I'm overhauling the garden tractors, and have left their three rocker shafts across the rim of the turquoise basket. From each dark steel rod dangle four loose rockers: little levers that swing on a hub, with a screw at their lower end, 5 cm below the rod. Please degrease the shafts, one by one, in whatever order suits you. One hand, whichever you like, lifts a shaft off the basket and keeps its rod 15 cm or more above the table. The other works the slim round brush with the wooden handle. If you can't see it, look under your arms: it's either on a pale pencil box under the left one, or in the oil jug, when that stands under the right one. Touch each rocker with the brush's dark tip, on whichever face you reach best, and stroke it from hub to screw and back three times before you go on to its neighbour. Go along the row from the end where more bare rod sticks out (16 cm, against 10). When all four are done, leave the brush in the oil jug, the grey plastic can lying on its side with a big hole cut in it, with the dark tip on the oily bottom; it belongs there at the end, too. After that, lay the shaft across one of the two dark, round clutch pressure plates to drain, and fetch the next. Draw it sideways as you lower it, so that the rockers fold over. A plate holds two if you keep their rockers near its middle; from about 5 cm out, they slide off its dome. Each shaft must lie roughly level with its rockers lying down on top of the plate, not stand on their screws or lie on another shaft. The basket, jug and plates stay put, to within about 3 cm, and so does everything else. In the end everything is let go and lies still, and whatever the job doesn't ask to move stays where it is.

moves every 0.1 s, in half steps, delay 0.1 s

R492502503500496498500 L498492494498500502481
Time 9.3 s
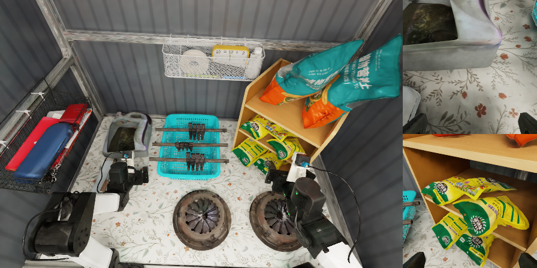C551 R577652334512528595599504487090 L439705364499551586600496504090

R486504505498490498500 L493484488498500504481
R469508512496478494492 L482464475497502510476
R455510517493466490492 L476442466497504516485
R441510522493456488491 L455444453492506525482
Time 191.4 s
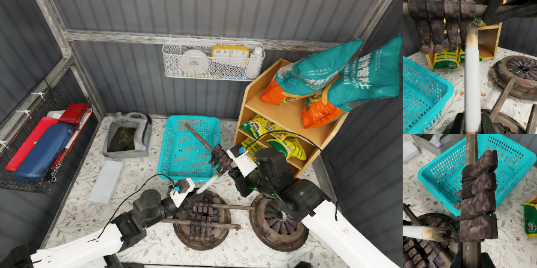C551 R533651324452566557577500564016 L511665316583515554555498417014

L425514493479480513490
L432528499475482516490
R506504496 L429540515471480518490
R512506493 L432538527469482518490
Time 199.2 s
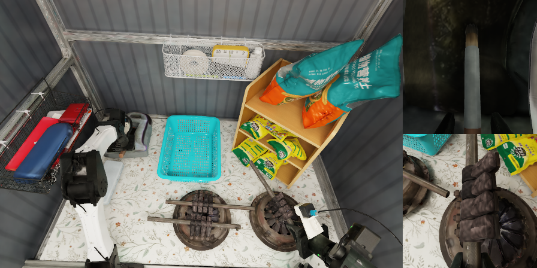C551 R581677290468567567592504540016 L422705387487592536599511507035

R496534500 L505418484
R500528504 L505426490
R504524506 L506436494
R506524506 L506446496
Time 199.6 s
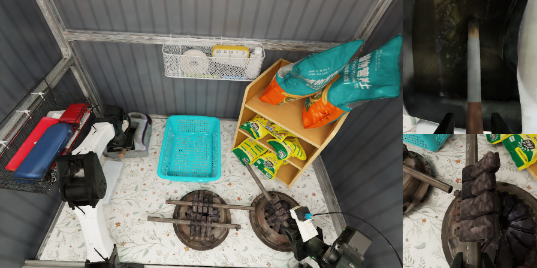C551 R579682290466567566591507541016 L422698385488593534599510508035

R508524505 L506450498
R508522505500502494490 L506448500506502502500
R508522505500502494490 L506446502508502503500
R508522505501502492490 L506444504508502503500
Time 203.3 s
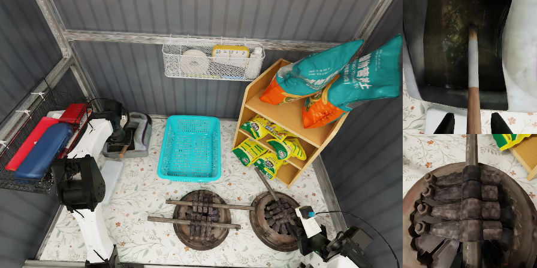C551 R592696295470569566592502539016 L423690385487592537599511507035

R498502506503496508490
R494498504505498508490
R496498504505498508490
R498500504503498508490
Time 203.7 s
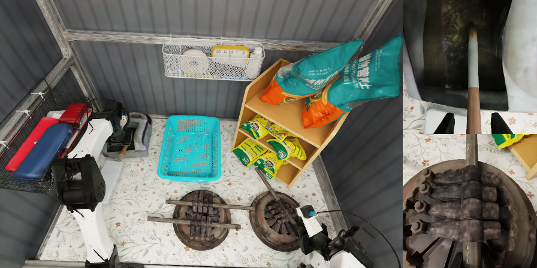C551 R594697296470569566592501540016 L423691385487592536599511507035

R494500502503498510490
R492498501501498508490
R490496499500500506490
R490498497499500508490
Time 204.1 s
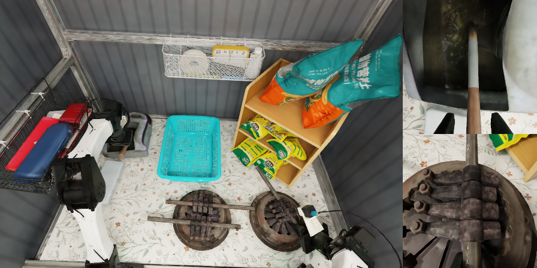C551 R595697297469568567591501541016 L423691385487592536599511507035

R488498495497500508490
R485498493497500510490
R485498493497500508490
R485498493497500508490
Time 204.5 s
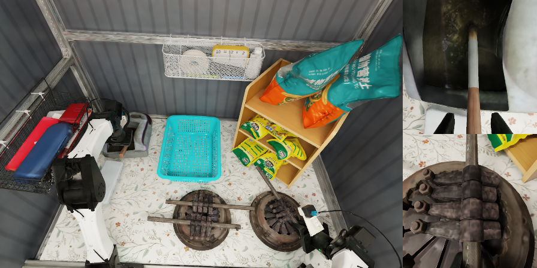C551 R595697297469568567591501541016 L423691385487592536599511507035

R486498495497500508490
R488498495499500508490
R492498497498500506490
R492498497498500506490
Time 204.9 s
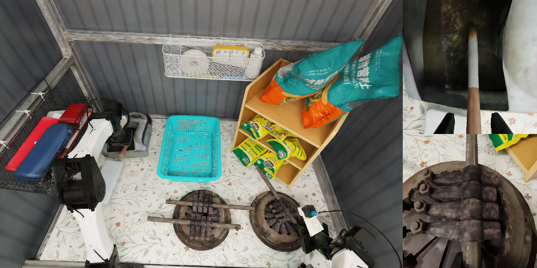C551 R594697297468568566591503541016 L423691385487592536599511507035

R494498498
R496498500
hold
hold
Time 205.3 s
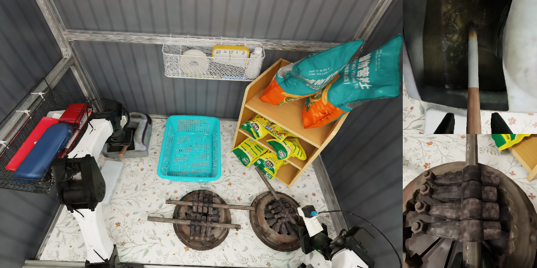C551 R593697296467567566591505541016 L423691385487592536599511507035

hold
R502498502500500500529
R502498502500500500529
R504502500500502496523
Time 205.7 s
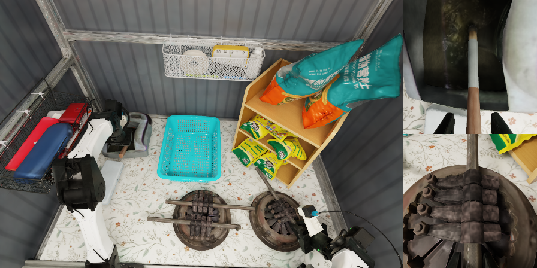C551 R592694298464562570591505542043 L423691385487592536599511507035

R509522487489504493500
R509530483485504491500
R509534483484504493500
R507522484484502493500
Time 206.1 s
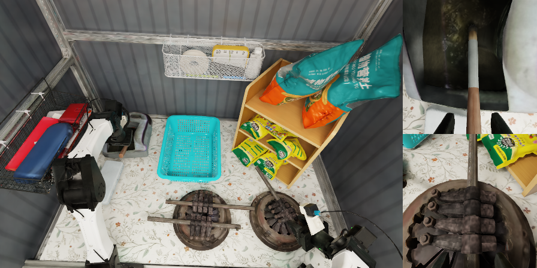C551 R592693299465561571591504542043 L423691385487592536599511507035

R507508485484502493500
R507474487488502495500
R509444491492502495500
R510420495493502492500
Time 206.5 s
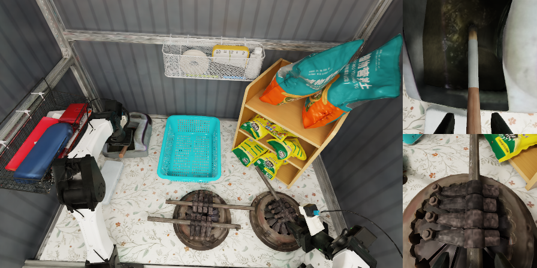C551 R593690298465564569591505541043 L423691385487592536599511507035

R503418492492500495500
R499438488490502497500
R497460486490502499500
R495486484488502501500
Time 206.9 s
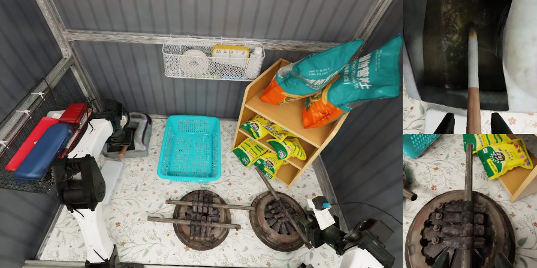C551 R594678298467564570591502541043 L423691385487592536599511507035

R499496486490502499500
R503500490492502497500
R506500494494502494500
R508500495493500492500
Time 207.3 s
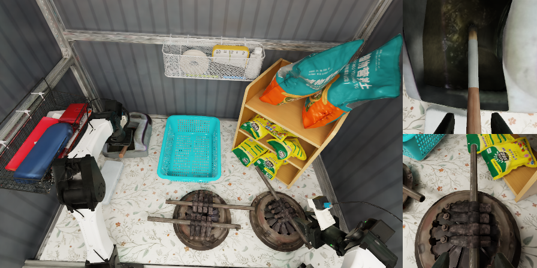C551 R592677297465564568591506541043 L423691385487592536599511507035

R508500495493502492500
R508500495496502494500
R504502496
hold
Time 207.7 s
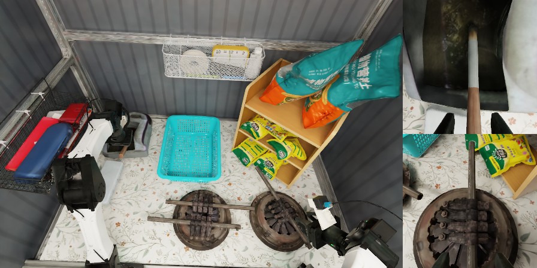C551 R593677297467566567591505540043 L423691385487592536599511507035

hold
hold
hold
hold
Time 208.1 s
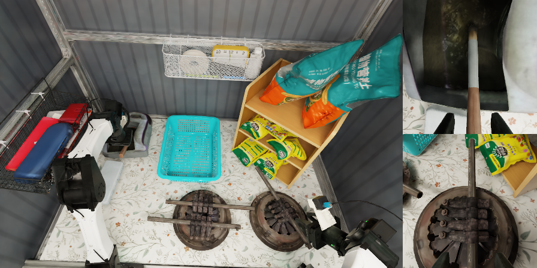C551 R593677297467567567591505540043 L423691385487592536599511507035

hold
hold
hold
hold
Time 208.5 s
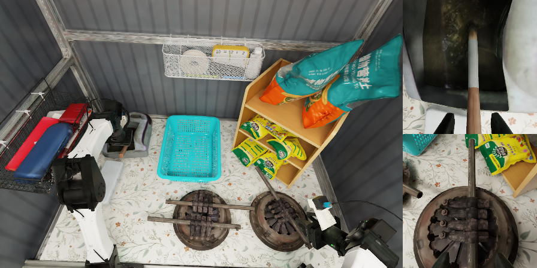C551 R593677297467567567591505540043 L423691385487592536599511507035

hold
hold
hold
hold
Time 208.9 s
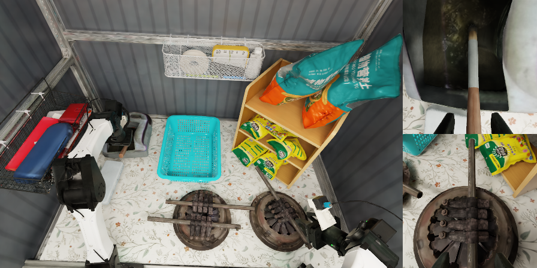C551 R593677297467567567591505540043 L423691385487592536599511507035

hold
hold
hold
hold
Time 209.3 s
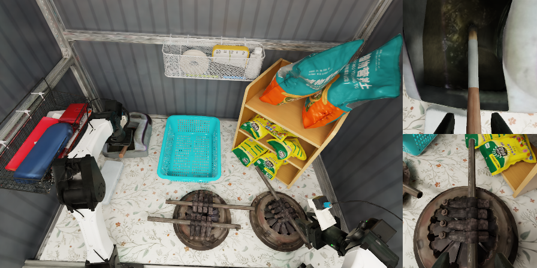C551 R593677297467567567591505540043 L423691385487592536599511507035

done
